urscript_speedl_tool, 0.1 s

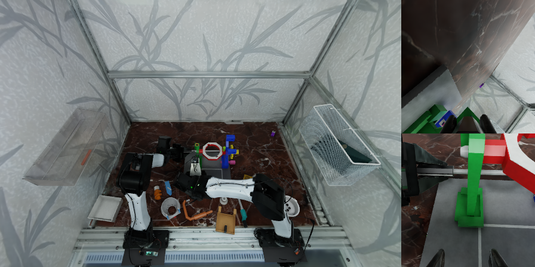R -21 787 399, 1 58 82, 100 -2 0, 43. L -79 838 561, 69 52 51, 1 -70 71, 22. Camera 894, 0 77 64, 100 0 0

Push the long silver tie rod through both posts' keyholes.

speedl(in_tool([0.000, 0.000, 0.000, 0.00, 0.00, 0.00]), a=5) # right
rq_move(135) # right
speedl(in_tool([-0.003, 0.003, 0.007, 0.00, 0.00, 0.00]), a=5) # left
rq_move(255) # left
